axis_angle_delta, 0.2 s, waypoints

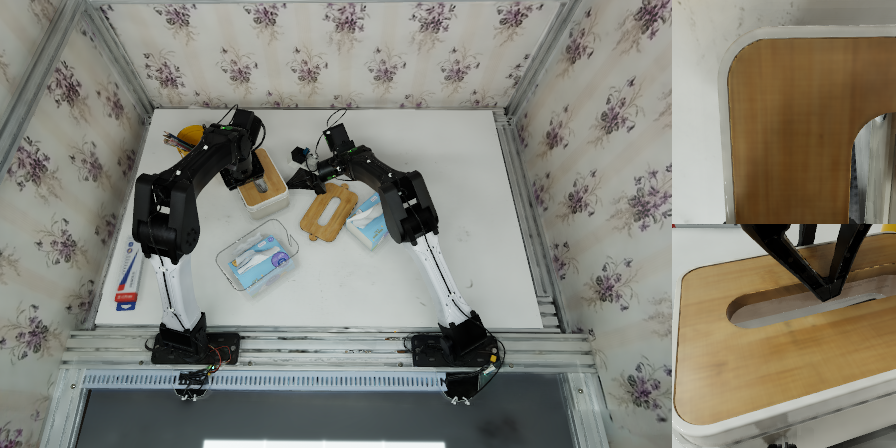R 437 105 46, -21 91 -35, 98 21 -4, 0. L 431 229 73, 22 15 -96, 48 -87 -3, 44. Camera -160 -32 965, 46 1 -89, 1 -100 -1

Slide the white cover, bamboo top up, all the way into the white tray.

right position: 0.4 -0.1 0.2; rotation: 0.14 -0.99 0.01 0.9
left position: 0.0 0.0 0.0; gripper: 6.0
